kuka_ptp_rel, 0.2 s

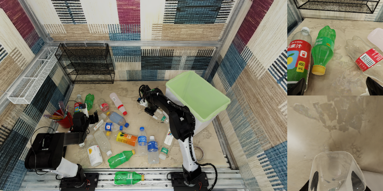R joints 29 125 105 -63 10 -29, 412 -118 59, 16 -9 -98, 82 -55 18, 53. L joints 1 89 24 40 -4 -4, 392 321 76, 89 8 -44, 10 -99 2, 93. Camera -107 -49 914, 61 -1 -79, -1 -100 0

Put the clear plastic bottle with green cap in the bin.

R: PTP_REL {A1 0.70, A2 -2.95, A3 7.67, A4 -8.76, A5 -2.55, A6 1.22}
R: GRIP(30.1)
